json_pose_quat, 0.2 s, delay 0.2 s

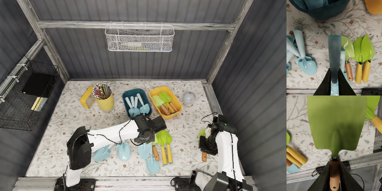R 147 -366 101, 0 0 -100, -33 -94 0, 23. L 220 -50 102, 26 -1 -97, 1 -100 1, 18. Camera -106 -40 893, 62 -1 -79, -1 -100 0
{"right": {"position": [0.147, -0.366, 0.101], "rotation": [0.002, -0.986, 0.167, 0.000], "gripper": 0.023}, "left": {"position": [0.220, -0.050, 0.102], "rotation": [0.005, 0.991, 0.007, 0.131], "gripper": 0.018}}

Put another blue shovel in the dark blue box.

{"right": {"position": [0.247, -0.312, 0.122], "rotation": [0.006, -1.000, 0.014, 0.009], "gripper": 0.000}, "left": {"position": [0.343, -0.036, 0.121], "rotation": [0.095, 0.981, 0.114, 0.128], "gripper": 0.000}}
